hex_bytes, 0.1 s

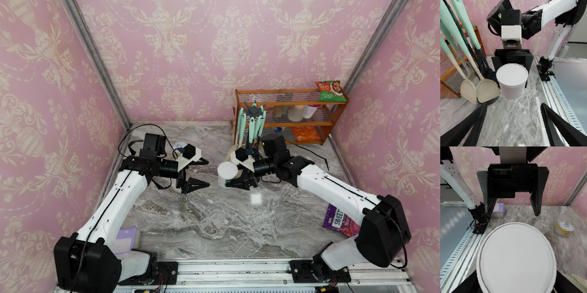R 32 614 372, -94 34 -8, -7 2 100, 62. L -44 582 365, 95 31 6, 7 -2 -100, 85. Camera 857, 1 77 63, 100 -1 0

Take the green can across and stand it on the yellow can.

80080080080080080072D800800800800800800167
